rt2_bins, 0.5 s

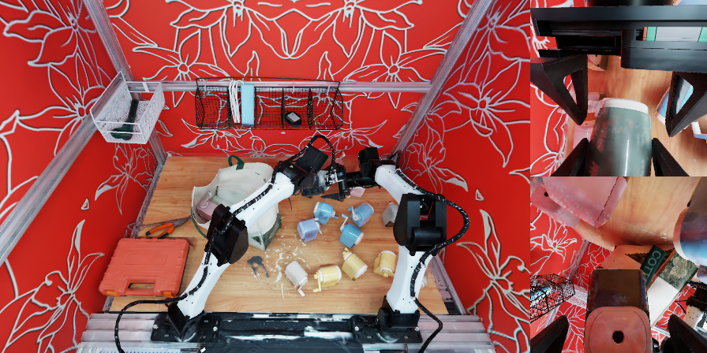R 447 -154 166, 16 88 -45, -91 -4 -41, 90. L 434 -127 190, 49 -47 -73, -86 -13 -50, 55. Camera -135 67 880, 65 0 -76, 0 -100 0

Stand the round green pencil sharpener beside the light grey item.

0 128 128 127 128 129 127 215 129 129 128 128 128 128 214
